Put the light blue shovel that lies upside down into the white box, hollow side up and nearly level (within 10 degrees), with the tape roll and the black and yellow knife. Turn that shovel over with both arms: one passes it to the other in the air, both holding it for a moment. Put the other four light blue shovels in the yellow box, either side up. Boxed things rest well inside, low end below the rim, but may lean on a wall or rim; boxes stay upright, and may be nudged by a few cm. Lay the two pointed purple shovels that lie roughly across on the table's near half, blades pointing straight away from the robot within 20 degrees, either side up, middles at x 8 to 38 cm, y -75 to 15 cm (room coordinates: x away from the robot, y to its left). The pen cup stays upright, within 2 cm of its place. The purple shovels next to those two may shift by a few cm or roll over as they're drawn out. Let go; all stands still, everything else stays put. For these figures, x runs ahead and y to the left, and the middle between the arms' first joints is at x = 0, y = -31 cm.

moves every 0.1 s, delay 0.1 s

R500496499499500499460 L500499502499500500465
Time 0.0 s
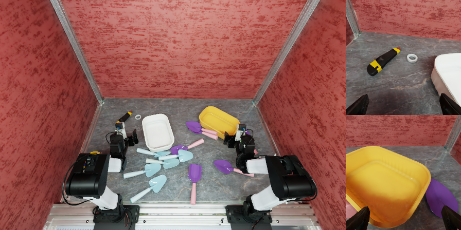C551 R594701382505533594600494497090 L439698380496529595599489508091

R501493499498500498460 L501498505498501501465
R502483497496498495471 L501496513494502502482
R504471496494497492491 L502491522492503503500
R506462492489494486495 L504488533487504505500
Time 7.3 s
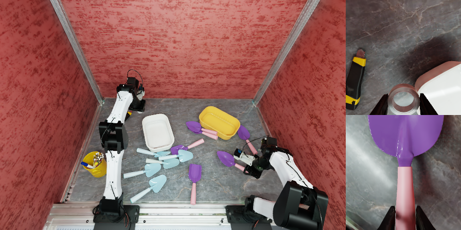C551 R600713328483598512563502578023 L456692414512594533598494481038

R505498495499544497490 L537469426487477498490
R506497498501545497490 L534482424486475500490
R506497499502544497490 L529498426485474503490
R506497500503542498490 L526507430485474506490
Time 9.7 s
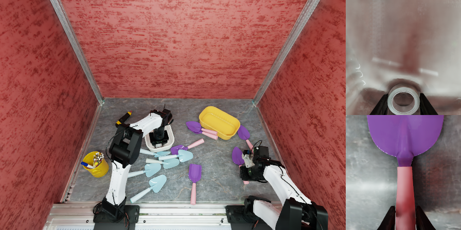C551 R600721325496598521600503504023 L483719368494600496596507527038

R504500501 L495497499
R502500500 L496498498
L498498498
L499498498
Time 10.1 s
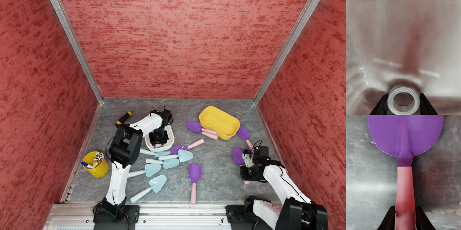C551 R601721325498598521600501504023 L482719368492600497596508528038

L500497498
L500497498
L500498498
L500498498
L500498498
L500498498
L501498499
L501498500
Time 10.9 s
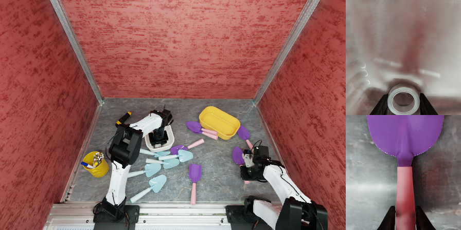C551 R601721325498598521600501504023 L482719368492600496596509527038

L502498500
L502498502
L503498502
L503498503
L502498502
R501499500501500500514 L502498503501500499514
R501499501501500500514 L502498503501500499514
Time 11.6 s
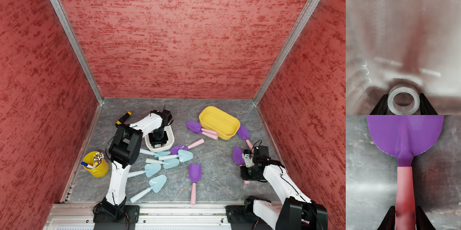C551 R601721325498598521600501504023 L482719367491600495596510527038

R500499501501500500512 L502498503501500499513
R499499503 L502498503
R499498503 L502498503
R499498503 L501498503
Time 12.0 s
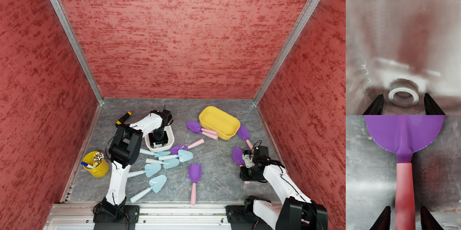C551 R601721324499598519600500504035 L482719367492600495596509527051

R499495502 L502494503
R499492502 L502491503
R500483500 L502479503
R500474498 L501469500
R499460501501498499500 L498453500502501499500
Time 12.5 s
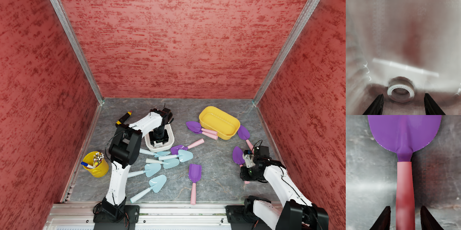C551 R601719324499598521600500504035 L483716369493600497596507528051

R497453502500496499500 L494442499503502498500
R490452511499490497500 L483438506505506496500
R485455518498485495500 L474439514507510495500
R477464531499477491500 L458451526508517494500
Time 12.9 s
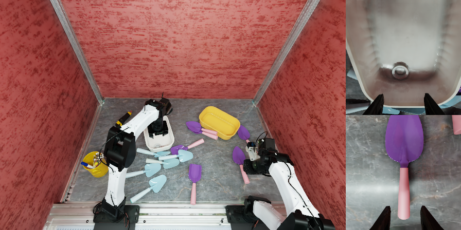C551 R600703329500597526600498509035 L482697373498600506596500527051

R474472542500474488500 L449462534508523494500
R470481552502470486500 L441477543509529496500
R468486559504468484500 L438486548510533497500
R466491564507467484500 L437502550509536499500
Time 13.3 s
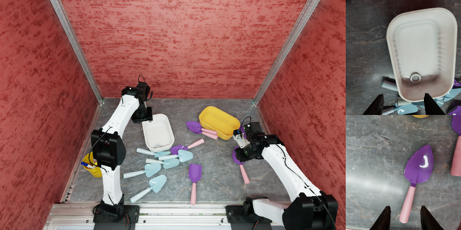C551 R590695343502597525591488539035 L463680385506598520599491512051

R463494567509467484500 L437517552508538501500
R460499568510467484500 L438532549507538503500
R457502568511467485500 L439539547507538504500
R456508566511468486500 L446547542507535504500
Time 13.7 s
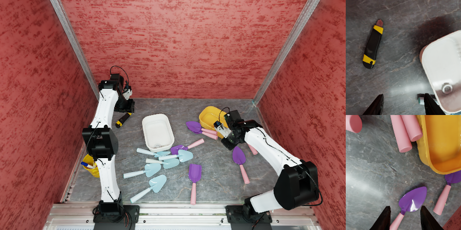C551 R577695362506595531570474567035 L439680400512595528598493484051

R455512563512469486500 L452554539507532503500
R460514554511473488500 L466559529504526502500
R464514546510477490500 L477558526503521501500
R475509535509484493500 L490547520502515500500
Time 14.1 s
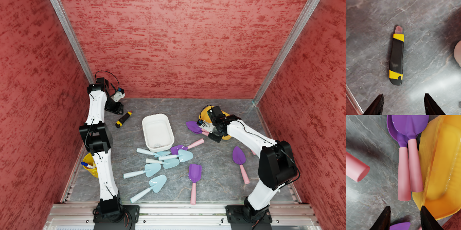C551 R563701378507592539542462582035 L422693408515595528592497461051

R482505528508489496500 L497538516502511499500
R489501519506493498500 L502526512502508499500
R492499514505496499500 L503521510501505499500
R493498510504498500500 L503521506500504498500
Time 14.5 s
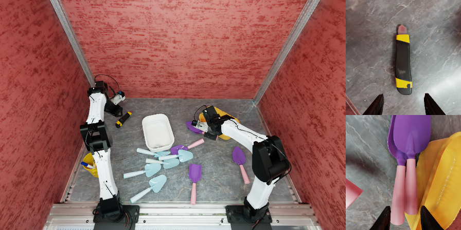C551 R559704383506590543531457585035 L420699411516594529588499453051

R494499509503499500500 L504522505499503498500
R494499508 L504522504498503498500
R494499507 L504520504498503498500
R495500506 L503519503498502498500
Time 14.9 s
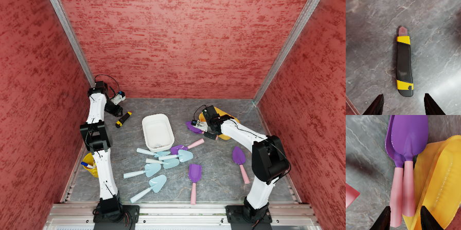C551 R559703385506589545530456584035 L420700412517594529588499452051

R497500503 L502514502
R499500502 L501505502
hold
hold
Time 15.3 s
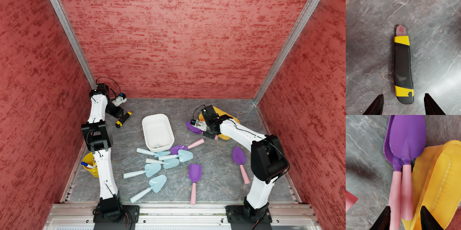C551 R558703386506589546530454584035 L420705413519594528587497450051

hold
hold
hold
R500504503499501500488 L501503500499499500506
R499507506498501500488 L501506501499498500506
